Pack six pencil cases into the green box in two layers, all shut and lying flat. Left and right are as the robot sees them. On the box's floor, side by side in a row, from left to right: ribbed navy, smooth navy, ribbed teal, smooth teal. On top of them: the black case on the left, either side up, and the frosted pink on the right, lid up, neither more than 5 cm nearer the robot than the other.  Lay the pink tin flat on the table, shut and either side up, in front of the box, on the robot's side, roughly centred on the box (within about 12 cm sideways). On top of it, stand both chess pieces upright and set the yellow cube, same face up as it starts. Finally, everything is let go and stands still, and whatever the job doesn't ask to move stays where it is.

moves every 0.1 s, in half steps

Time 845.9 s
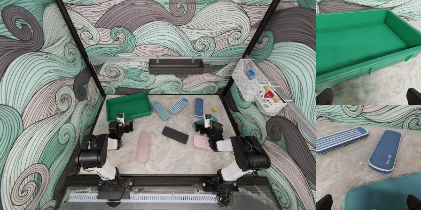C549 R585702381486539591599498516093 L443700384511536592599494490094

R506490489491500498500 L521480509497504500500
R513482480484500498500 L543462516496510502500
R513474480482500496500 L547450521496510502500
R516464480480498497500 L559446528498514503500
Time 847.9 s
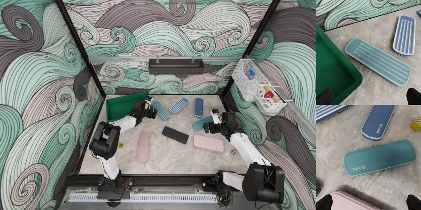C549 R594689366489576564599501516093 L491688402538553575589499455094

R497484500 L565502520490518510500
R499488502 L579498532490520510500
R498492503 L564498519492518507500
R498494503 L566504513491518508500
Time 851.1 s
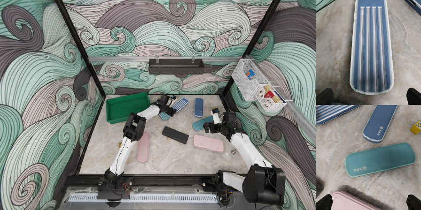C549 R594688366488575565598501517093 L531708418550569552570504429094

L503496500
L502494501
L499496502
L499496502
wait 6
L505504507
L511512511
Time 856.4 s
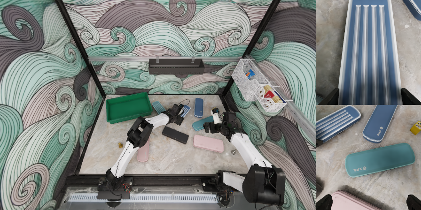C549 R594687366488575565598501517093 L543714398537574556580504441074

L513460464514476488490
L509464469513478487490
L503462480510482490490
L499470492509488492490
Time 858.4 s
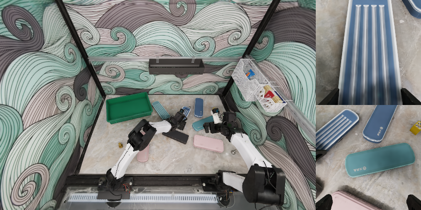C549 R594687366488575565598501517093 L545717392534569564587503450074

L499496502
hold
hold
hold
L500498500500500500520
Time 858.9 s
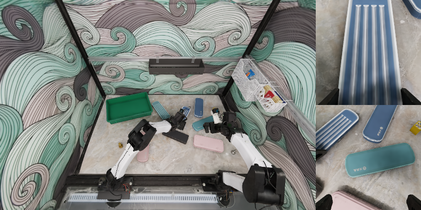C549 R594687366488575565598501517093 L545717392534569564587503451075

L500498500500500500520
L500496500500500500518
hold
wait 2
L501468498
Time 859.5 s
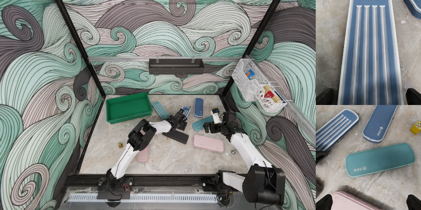C549 R594687366488575565598501517093 L545717392533569564587504451093

L500440500
L504396511
L515348527504500495500
L519350528507502491500
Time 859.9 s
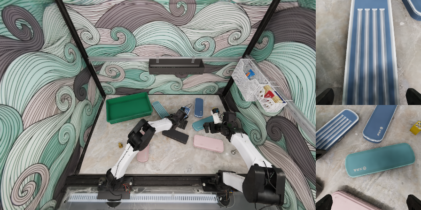C549 R594687366488575565598501517093 L545714392531572562587506451093

L522374543506502492500
L521416552
L526444564
L524508554495502503500
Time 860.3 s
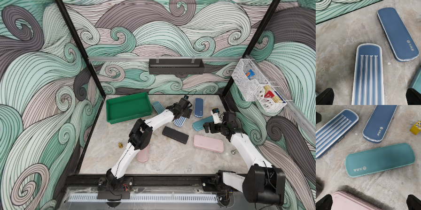C549 R594687366488575565598501517093 L552689404536563569588502453093

L511566531489504511500
L503594515485504513500
L504576511488506509500
L505546509495506503500
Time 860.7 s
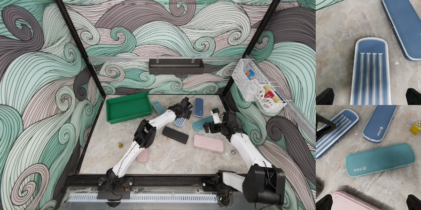C549 R594687366488575565598501517093 L553702407532570564588504452093

L505522509
L507512511
L507516511
L505524509
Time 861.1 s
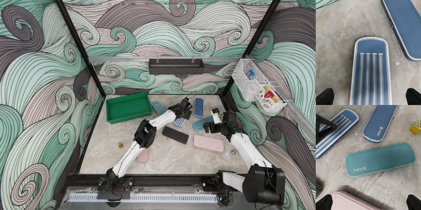C549 R594687366488575565598501517093 L553703407532569565588504452093

L502534507
L502538507
L503536505
L502528507
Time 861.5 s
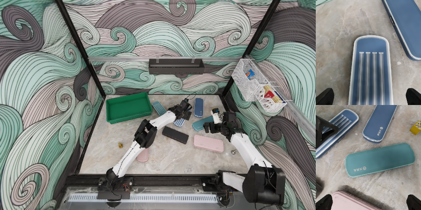C549 R594687366488575565598501517093 L553705407532569565588504452093

L502524504
L501522506
L502520504
L503516505
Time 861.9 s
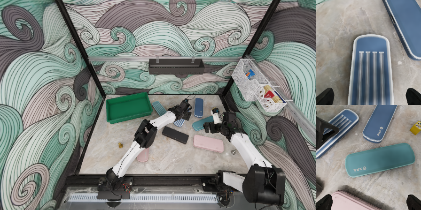C549 R594687366488575565598501517093 L553706407532569565588504452093

L502516504
L501516506
L500512503
L502506501
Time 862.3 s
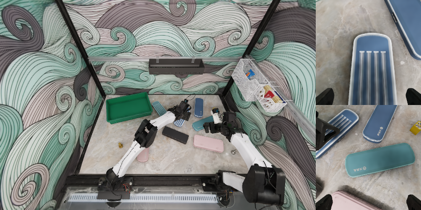C549 R594687366488575565598501517093 L553708408533569564587504451093

hold
L503496500
L503496500
L503496500
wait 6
L510506500
L520512500500502500500
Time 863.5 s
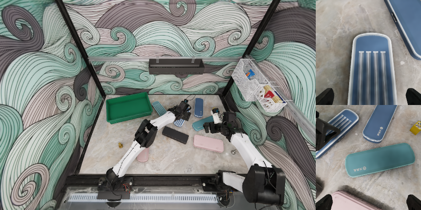C549 R594687366488575565598501517093 L554709409534569564587504451093

L519524502
L511530499
L505532494
L505520494
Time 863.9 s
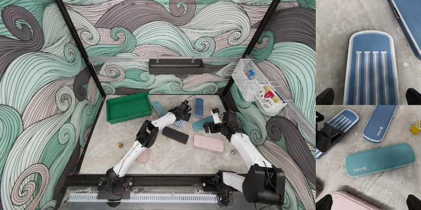C549 R594687366488575565598501517093 L555713409533569564587504451093

L505516494
L503520492
L500526490
L499528489
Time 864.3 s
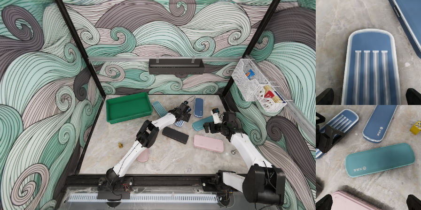C549 R594687366488575565598501517093 L555715409534569564587504451093

L499524489
L500516490
L503504492
L507496495
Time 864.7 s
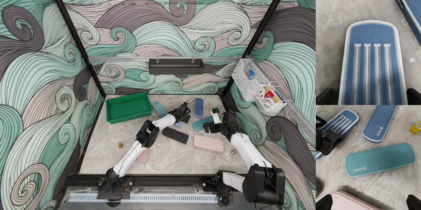C549 R594687366488575565598501517093 L554718409533569564587504451093

L505496494
L502498494
L501496496
L501490498
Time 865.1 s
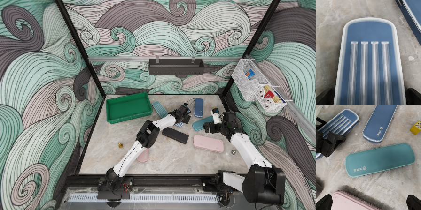C549 R594687366488575565598501517093 L554719408533569564587504450093

L500490500
L500490500
L500490500
L500490500
L500490500
L500490500
L500490500501500498460
L500490500501500498460
L500492500501500498460
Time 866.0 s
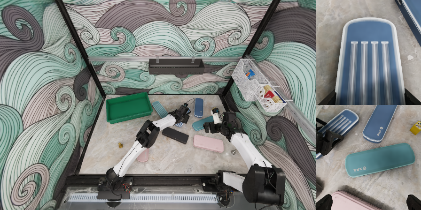C549 R594687366488575565598501517093 L554719408534570563587504450074

L500492503501500498460
L500492503501500498460
L500492503501500498460
L500466503
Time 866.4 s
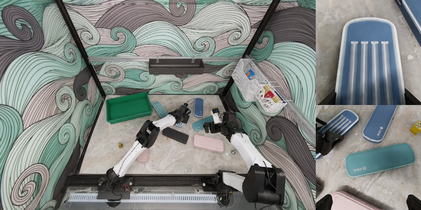C549 R594687366488575565598501517093 L554719408534570563586504450074

L499440504
L484416508500496500490
L472396513504494498490
L461386518505492497490
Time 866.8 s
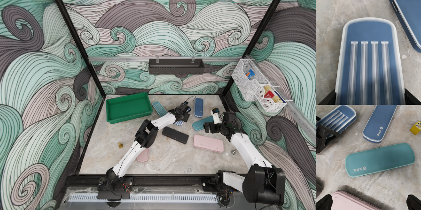C549 R594687366488575565598501517093 L553710407533570563587504450074

L468414518505492497490
R481502511500498500500 L444446520501488498490
R463502524500496500500 L424480519498486503490
R450504535500494500500 L408492517496484505490
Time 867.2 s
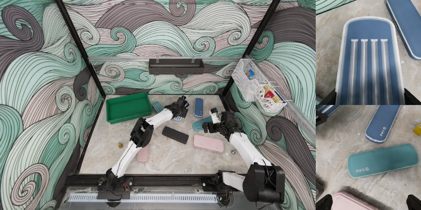C549 R592688367487575565598501519093 L548699408533568565588503452074

R439500546502494501500 L403480523499482502490
R435496554504496501500 L407466529505480497490
R430496560506498502500 L411460532509480495490
R451494546506502502500 L441466530509486495490
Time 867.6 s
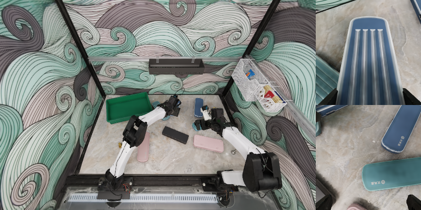C549 R579690374481576563596501527093 L531697409525571565592504460074

R454496546506502502500 L440474532509484495490
R449494549507500501500 L433482531508484496490
R432496558504498501500 L413490526507482498490
R447496545 L431486527508484496490
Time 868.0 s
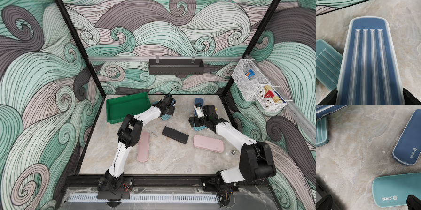C549 R570690381479575563595501530093 L520696410522571567594504466074

R450496545504500501500 L430478531511484496490
R447498545504500501500 L433476531511484496490
R431502555504496501500 L419480528510484497490
R447502542 L435482528510486497490
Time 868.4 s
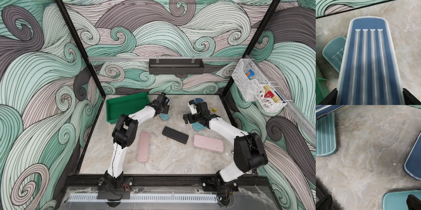C549 R560691388477574563594501533093 L509694412518570569596503472074

R448502541504498501500 L428482530510484497490
R446500544504498501500 L428484530510486497490
R428500556504496501500 L416486526508484499490
R444502543 L433486527508488499490
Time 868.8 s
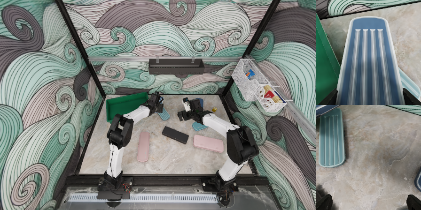C549 R551691395474573563593501537093 L498693414513569571598503479074

R446504539502498501500 L432484525508488499490
R444506543502498501500 L432482525508488499490
R429508551500496500500 L419486523507486498490
R444512535 L436486524507488498490
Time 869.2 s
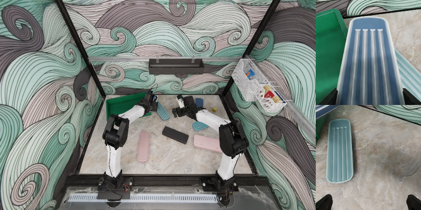C549 R541691403471571564592501540093 L487692416508568573599504486074

R447516529497498498500 L430486524507488498490
R445518531497498498500 L430488524507488501490
R433520544497496498500 L419488523506488499490
R448522528 L436490521506490499490
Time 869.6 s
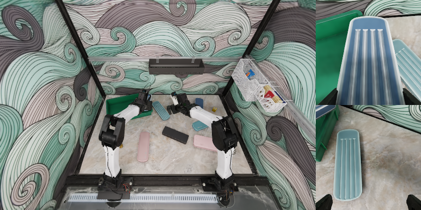C549 R532691410469570564590501543093 L475691418503567574600504493074

R452528523494496498500 L432488523507490498490
R450528525494496498500 L430488521508490499490
R435528538494496498500 L417488522507488501490
R449530523494496498500 L436488521507490501490
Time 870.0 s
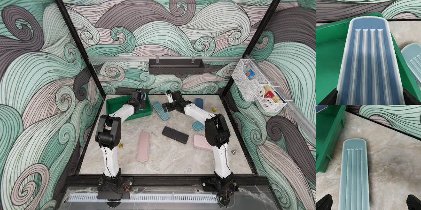C549 R523692417466569564589501546093 L464690420498567575600503499074

R451538517492496497500 L433486521507488501490
R452544519491496495500 L430486521507488501490
R441544533495494496500 L417488522506488499490
R455542518494496495500 L432490518506490499490
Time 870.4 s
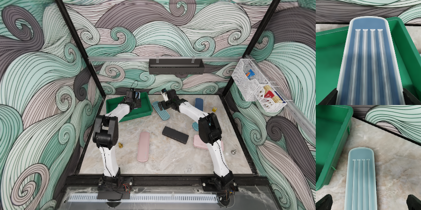C549 R516693422464568564588501548093 L455689422494566575600503504074

R461556508491496495500 L428488520507490501490
R464562507491496495500 L428486520507490501490
R458568518495496496500 L419484523507488501490
R468582508494496495500 L408484524507486501490
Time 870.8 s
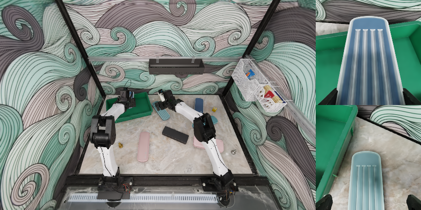C549 R510699426463569563587501550093 L444689423489566574599504511074

R478588498494498495500 L402482528509484502490
R487580495 L410482531510486500490
R490556497 L415484535510488500490
R492542497 L413494536510488500490
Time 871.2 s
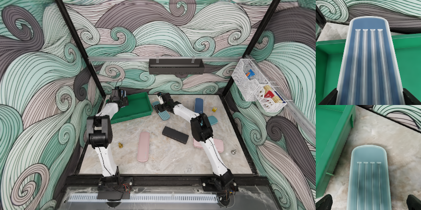C549 R509707426464571561586501551093 L429687424482565574598504520074

R494534495 L419504536507490501490
R495532493 L419530536504490501490
R495534491 L422554535502490501490
R495536491 L441556530502492501490
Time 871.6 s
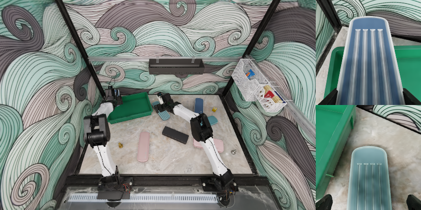C549 R508708426463570561586501551093 L415688426476563574596504528074

R496532492 L463566527
R498526493 L482566526
R501514498 L490572523
L493572515
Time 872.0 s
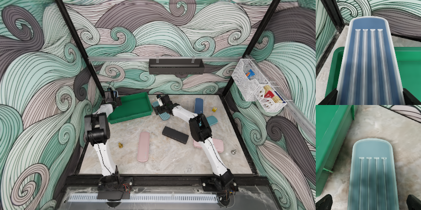C549 R508712425464572560586501551093 L412694428475561575596503529074

R502494504 L498566503
R502494504 L501552496
R500494503 L503546492
R500494503 L501534496
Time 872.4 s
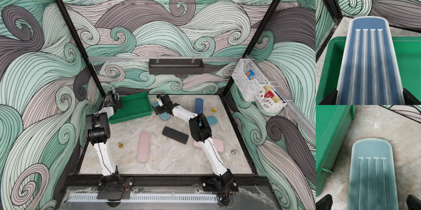C549 R508712425464572560586500551093 L412700426475562575596503529074

R500494503 L500524497
R500494503 L500524490
R500494503 L502526484
R500494503 L503526480
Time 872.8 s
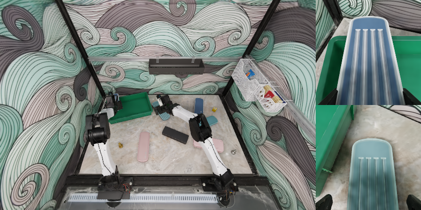C549 R508712425464572560586500551093 L413700425475560576596503529074

R500494503 L503526480
R500494503 L502526484494500498490
R499494502 L503526490493500499490
R500496500 L502526491493500499490
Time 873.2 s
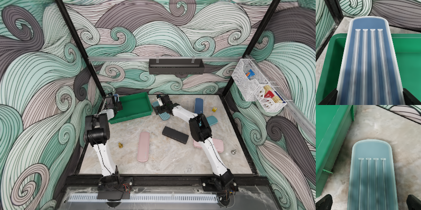C549 R508712425464571560586500551093 L413700424475559576596503529074

L501526493493500499490
L501526493493500499490
L501526493493500499490
L501526493493500499490
L501524493493500499490
L501524493493500499490
L502524494493500499490
L502524494493500499490
L502522494494500498490
L502522494494500498490
L502522494494500498490
L502522494494500498490
L502520494494500498490
L501520493494500498490
L501520493493500499490
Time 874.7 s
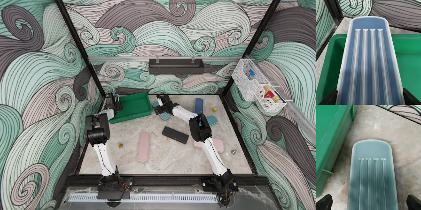C549 R508712425464571560586501551093 L413700424475559577596503529074

L501518493493500499490
L502518491493500499490
L501516493494500498490
L501514493494500498490
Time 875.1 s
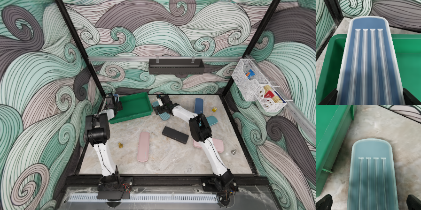C549 R508712425464572560586501551093 L413700424474559577596503530074

L502514491494500498490
R499496502 L501514493493500499490
R499496502 L501514493493500499490
R499496502 L501514493494500498490
L501514493494500498490
R499496502 L501512493
R499496502 L501512493
L501512493
L501512493
L502512494
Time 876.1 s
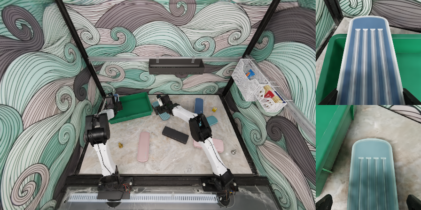C549 R508712425464572560586501551093 L413701424475559577596503529074

L502512494
L502512494
L502512494
L502510494
L502510494
L502510494
L502508494
L502508494
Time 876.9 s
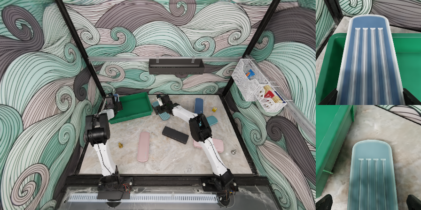C549 R508712425464571560586501551093 L413701424475559576596503529074

L502508494
L502508494
L502504494503500502490
L502498494510500503490
L502498491516500505490
L503494490518500506490
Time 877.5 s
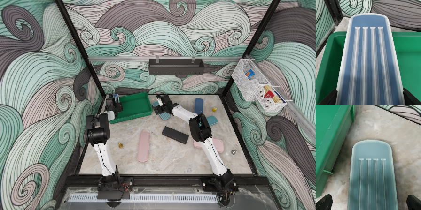C549 R508712425464571560586501551093 L413703423474556579596503529075

L503488490518500506490
L502474497522500507490
L503462502525500510490
L501450508531500512490
